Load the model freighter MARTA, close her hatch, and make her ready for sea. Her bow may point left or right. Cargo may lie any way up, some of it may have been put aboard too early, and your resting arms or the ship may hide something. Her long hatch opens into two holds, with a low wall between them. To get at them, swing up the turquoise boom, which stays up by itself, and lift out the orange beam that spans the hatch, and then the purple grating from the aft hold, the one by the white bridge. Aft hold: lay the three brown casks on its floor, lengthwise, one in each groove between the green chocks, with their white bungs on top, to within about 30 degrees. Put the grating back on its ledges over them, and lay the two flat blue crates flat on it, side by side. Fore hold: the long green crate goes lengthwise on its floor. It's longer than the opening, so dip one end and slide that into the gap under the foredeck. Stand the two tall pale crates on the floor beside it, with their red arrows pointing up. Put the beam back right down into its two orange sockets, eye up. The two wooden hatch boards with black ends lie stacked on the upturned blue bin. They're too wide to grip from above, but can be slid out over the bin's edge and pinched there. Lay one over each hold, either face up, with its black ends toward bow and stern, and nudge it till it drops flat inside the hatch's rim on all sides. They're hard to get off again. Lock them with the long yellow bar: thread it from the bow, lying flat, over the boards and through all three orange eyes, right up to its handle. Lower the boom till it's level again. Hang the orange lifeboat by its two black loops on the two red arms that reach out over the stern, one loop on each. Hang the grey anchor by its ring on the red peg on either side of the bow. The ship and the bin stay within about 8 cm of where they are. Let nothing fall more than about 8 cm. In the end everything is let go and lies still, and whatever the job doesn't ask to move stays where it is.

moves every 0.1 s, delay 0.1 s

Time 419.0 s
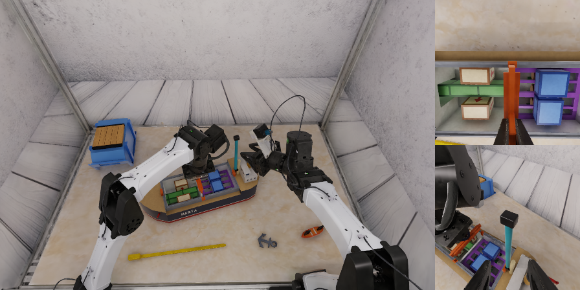C549 R520652376432535565568497573043 L479685372491597525595501530006

L502512500
L502509499
L502506500
L503502498
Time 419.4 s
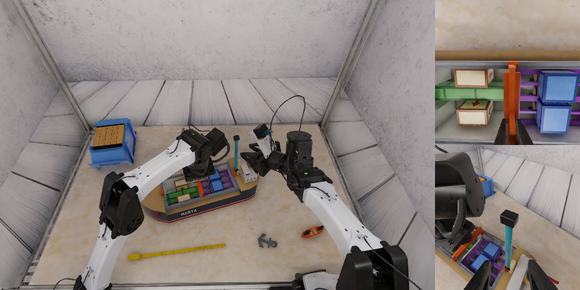C549 R520652376432535565568497573043 L479689372490597524595502530006

L503500496
L503498493499500498496
L503496491
L502494494498500497496
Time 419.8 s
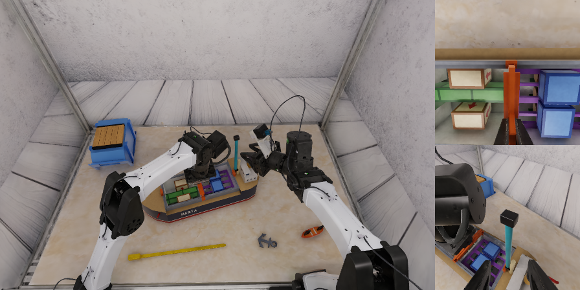C549 R520652376432535564568498573043 L480691371490597524596502529006

L501495496496500497496
L501494496495500496496
L501495497494500496496
L501498497493500496496
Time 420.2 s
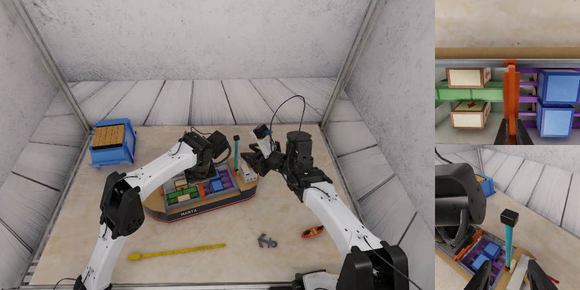C549 R520652375432535564568498573043 L480690371490597523596502529006

L501500497492500495496
L501501498492500495496
L502501499492501495496
L502500498493501496496
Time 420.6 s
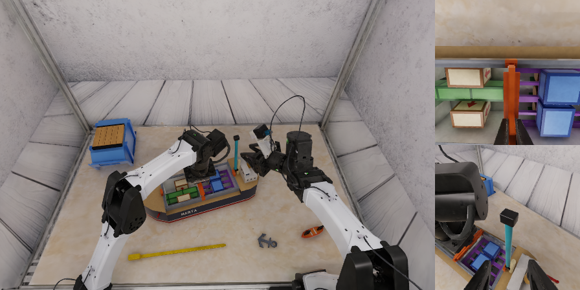C549 R520652375432535565568498573043 L480691371492598518595502530005

L503498497495501496496
L503497497497501496496
L502496497497501496496
L502496498497501496496
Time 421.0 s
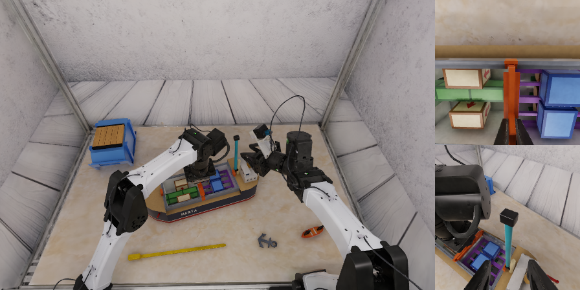C549 R520652375432535565568498573043 L480692372492598517595503530005

L502496498498501497496
L502496498
L502496498
L501497499
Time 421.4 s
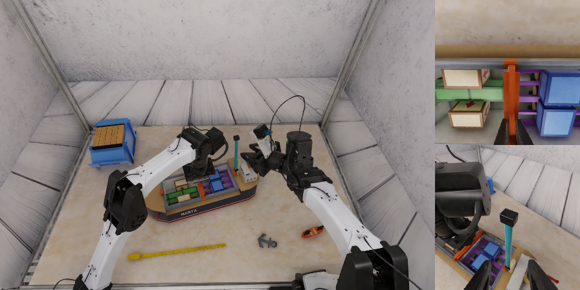C549 R520652375432535565568498573043 L480692372494599515596501530005

L500497499
hold
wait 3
L499499499500500500514
L499499499500500500505
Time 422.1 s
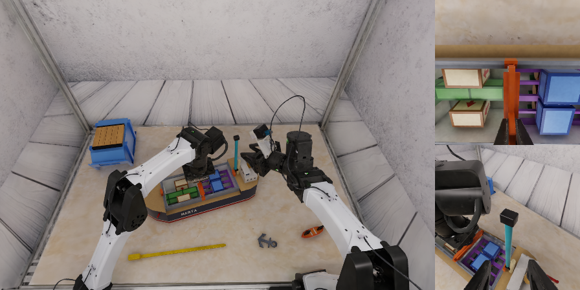C549 R520652375432535565568498573043 L480691372495599514596501530007

hold
L498498501501499501495
L497499501
L497499501
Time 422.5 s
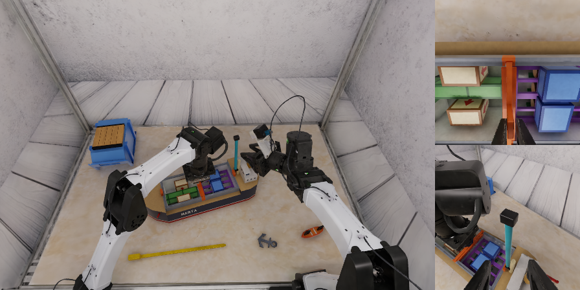C549 R520652375432535565568498573043 L481691371496599513596500529008

L498499501
L498499501
L498499501
L496499501
L495499500
L495499500
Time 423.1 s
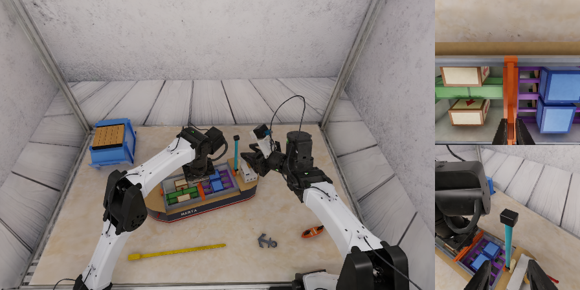C549 R520652375432535565568498573043 L480692370495599513596501529008

L496498501
L499498502
L501498502
L504498503
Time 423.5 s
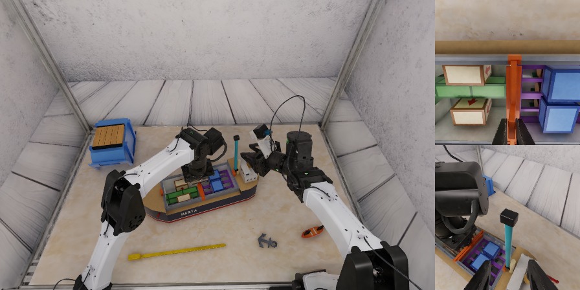C549 R520652375432535565568498573043 L479692370495599514596501529008

L505498504
L505498505
L505503503
L501508501
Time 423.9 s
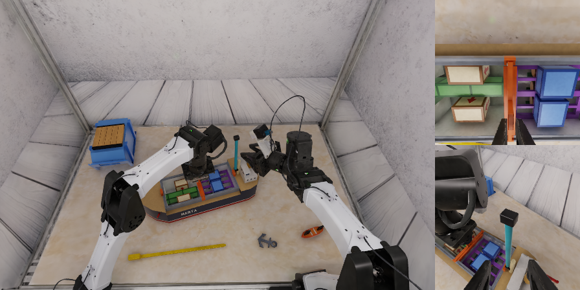C549 R520652375432535565568498573043 L480688371497599516596498529008

L499511500
L499512500
L499512500
L499511500
L500510501
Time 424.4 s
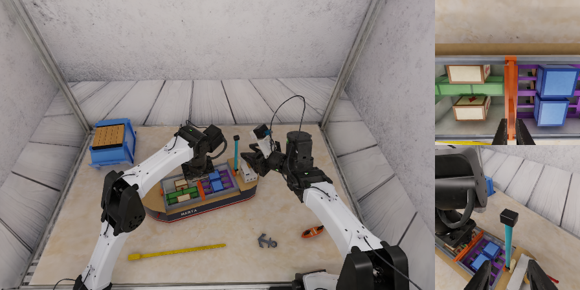C549 R520652375432535565568498573043 L480689371496599515596499529008

L500510501
L501509501
L501509501
L501508502
L501508502
L501507501
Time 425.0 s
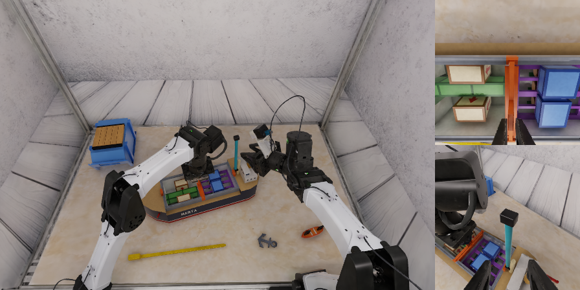C549 R520652375432535565568498573043 L480690371495599514596500530008

L501503501
hold
hold
hold
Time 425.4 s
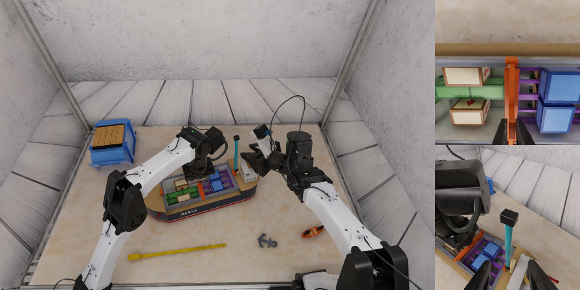C549 R520652375432535565568498573043 L480691371495599514595500530008

hold
L500499500500501500516
L500499500500501500516
L500499500500501500510
hold
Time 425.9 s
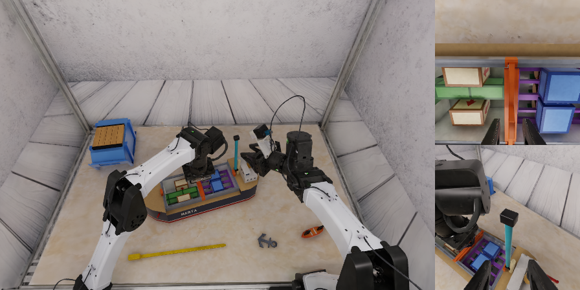C549 R520652375432535565568498573043 L480691371495599514595500530023

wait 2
L499494499
L499489499
L499480499
L500473500500500499500
L491474507501496498500
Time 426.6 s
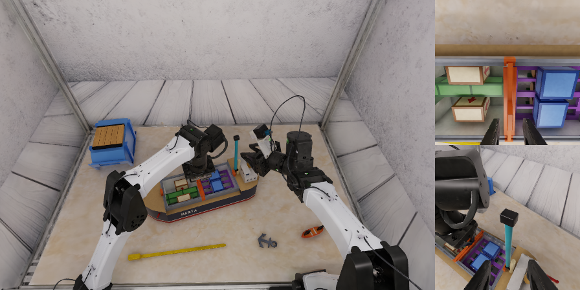C549 R520652375432535565568498573043 L481686372497599517595498530024

L480480512501492497500
L470486517501488496493
L462485524503485494493
L463482524504484492500
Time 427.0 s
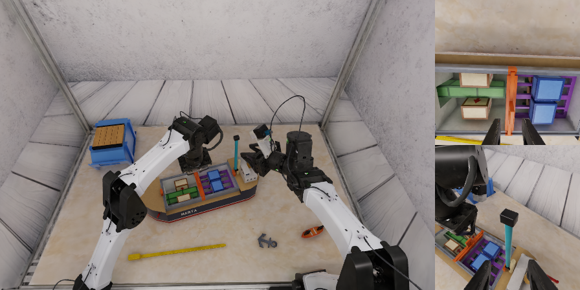C549 R520652375432535565568498573043 L474683377496598517593497538018

L467475525507485490495
L471472526510485488495
L472473526510485487500
L471476527510484487500
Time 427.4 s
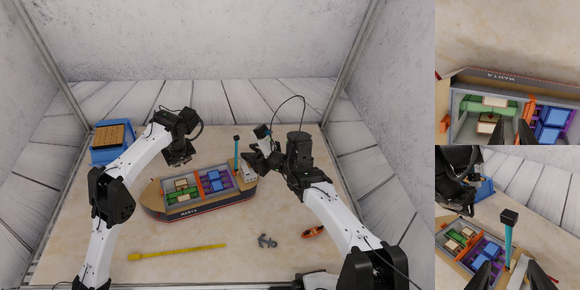C549 R520652375432535565568498573043 L461680385498598521585490551013

L471477530510484487500
L471479530511484487500
L471480530511485487493
L470481529511485488493
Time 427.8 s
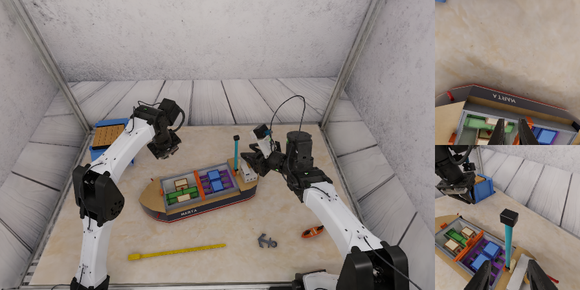C549 R520652375432535565568498573043 L449678394501596528574481564009

L471480531512485488500
L471481531512485488496
L470481531513485488500
L470481531513485488500
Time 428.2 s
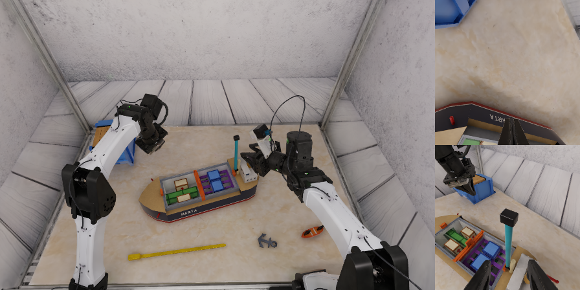C549 R520652375432535565568498573043 L438678403502594535562471573000

L469480531514485488500
L469479532514485488500
L469480532514485488500
L481481524512490491500
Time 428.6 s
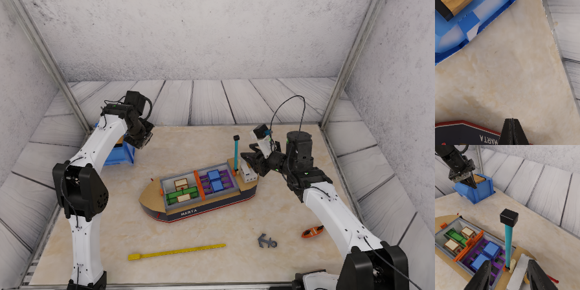C549 R520652375432535565568498573043 L426677411502590543547461579000

L481483526512490491500
L479486528512490491500
L472487533513487490500
L478489528511490492500
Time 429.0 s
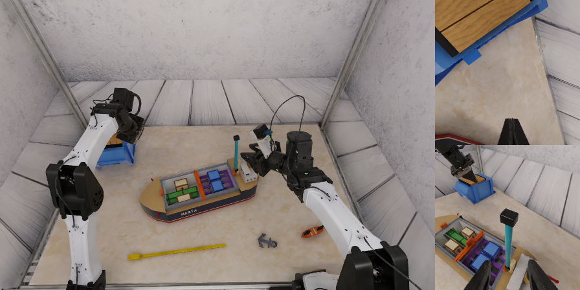C549 R520652375432535565568498573043 L418675417501586551535452580000

L475493530511489492500
L476494532511490492500
L470493537513488491500
L477492531512491492500
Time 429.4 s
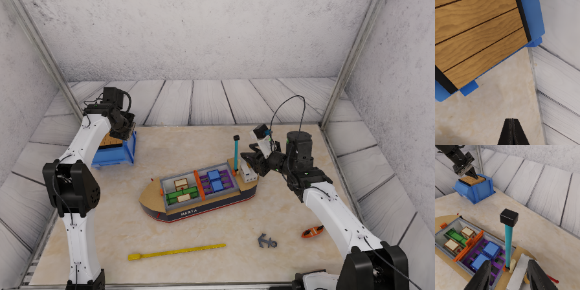C549 R520652375432535565568498573043 L409676424499583556523445580000

L474494530512490492500
L474494531512490492500
L470496536513488492500
L476496530511491494500
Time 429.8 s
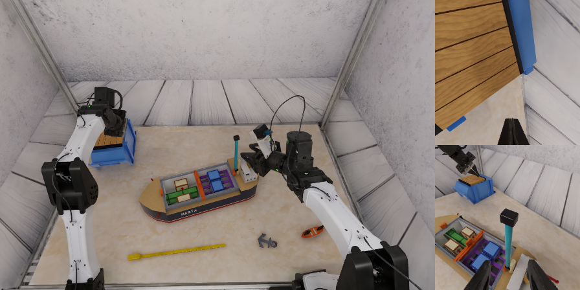C549 R520652375432535565568498573043 L400677431496579562511439578000

L475495528511491494500
L477493527512492494500
L476491529513492495500
L476493527512492495500
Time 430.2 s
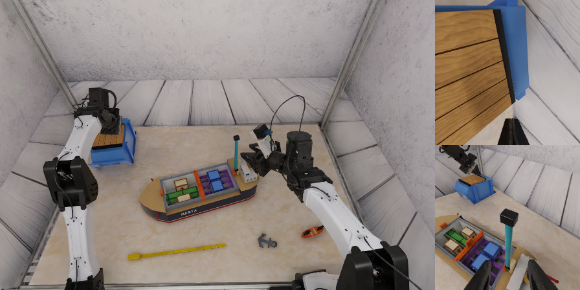C549 R520652375432535565568498573043 L392679436492575566502434575000

L479493524510493496500
L484492521510495496500
L487491518509496497500
L488492515508496497500
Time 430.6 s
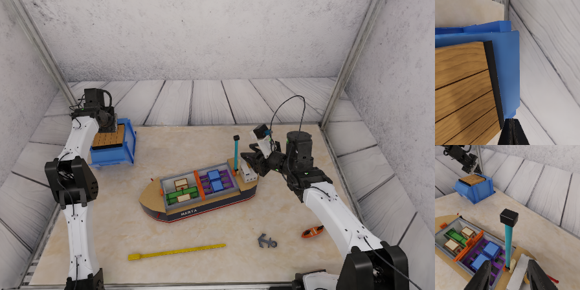C549 R520652375432535565568498573043 L387680441490572568496431572000

L488492515508497497500
L489492514508497498500
L489492513507497498500
L489491514508497498500
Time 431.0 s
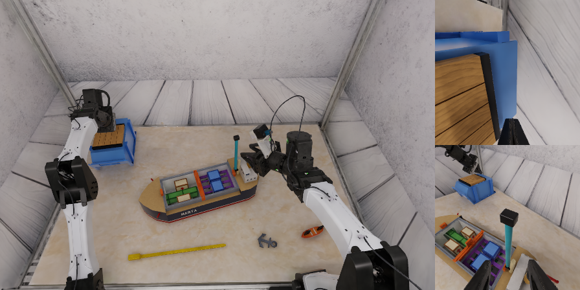C549 R520652375432535565568498573043 L384681442489571570493429571000

L491491512507498498500
L493492509506498499500
L495491509506499499500
L496491509505499499500
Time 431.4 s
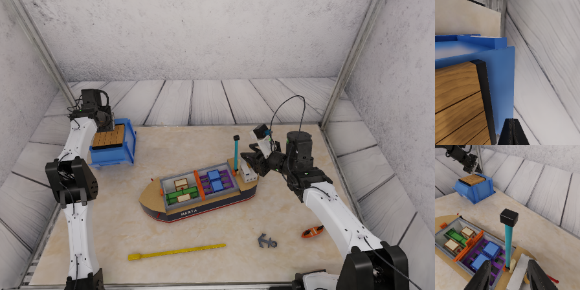C549 R520652375432535565568498573043 L383681443488570571491428569000

L496492508505499499500
L496492508505500499500
L496495505504500499500
L497496504
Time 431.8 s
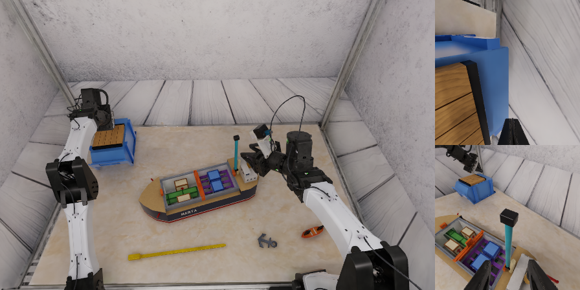C549 R520652375432535565568498573043 L382679445488568573490426567000

L500498502
L502500501
L503501500
L503500499
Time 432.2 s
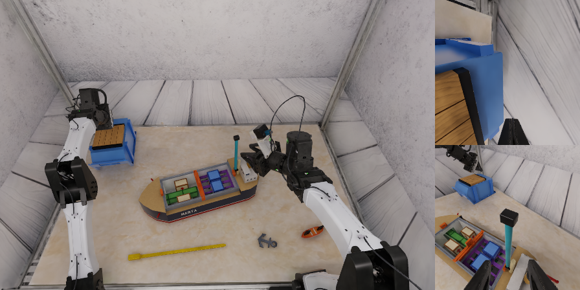C549 R520652375432535565568498573043 L381679446487566574490425565000

L502500499
hold
hold
hold
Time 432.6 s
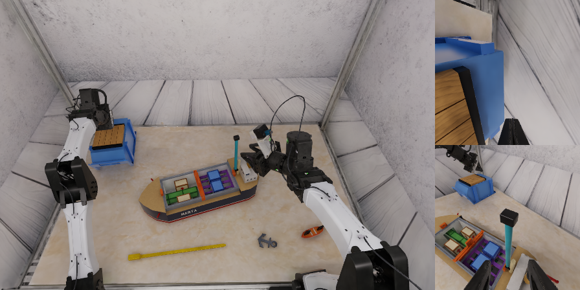C549 R520652375432535565568498573043 L382679446488567574490425566000

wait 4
L500501500
L500504501501500501500
L499508501
L499507501
L499498502503500502500
L499491504505500502500
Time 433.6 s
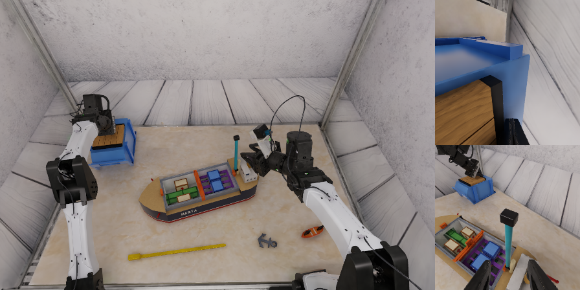C549 R520652375432535565568498573043 L382687445488569572489427568000

L499492501503500502500
L499495500
L499496498
L499497497
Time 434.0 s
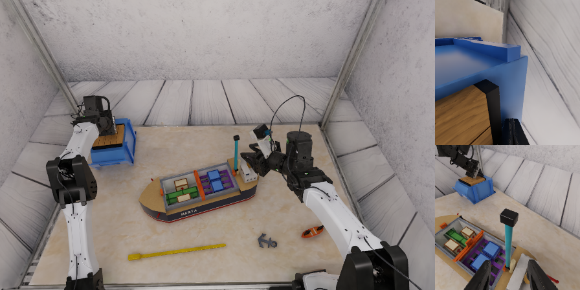C549 R520652375432535565568498573043 L382688446488567573490426566000

L498497497
L498497497
L499497494
L500497492
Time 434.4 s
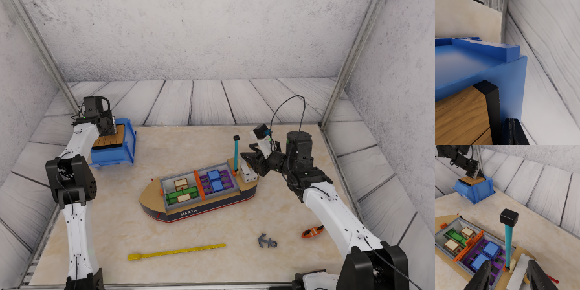C549 R520652375432535565568498573043 L381688446488566574490425565000

L500497490
L500497488
L500497488
L500497488
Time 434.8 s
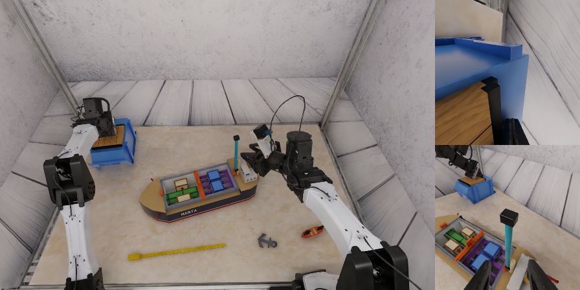C549 R520652375432535565568498573043 L382687444488566575490424565000

L500499488
L500500488
L500501487
L500501487
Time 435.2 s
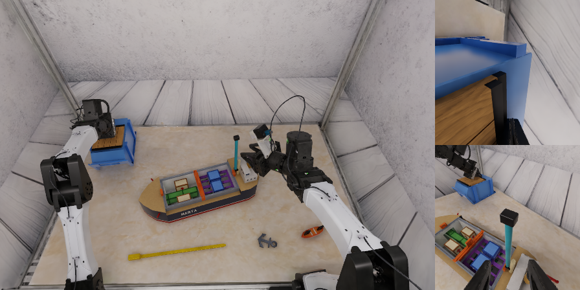C549 R520652375432535565568498573043 L382687442488565575490424564000

L500502487
L500502486497499500500
L500503486496499500500
L500503485496499500500
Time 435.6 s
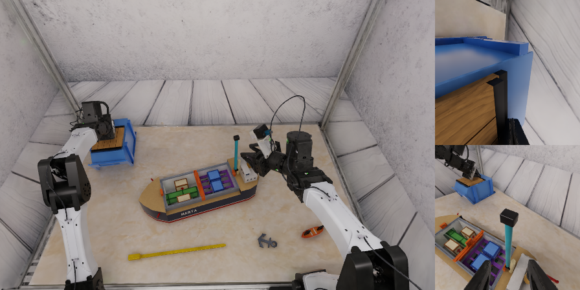C549 R520652375432535565568498573043 L383687440488564576490423564000

L500504486496499500500
L500504485496500500500
L500504488496500500500
L500504490496500500500
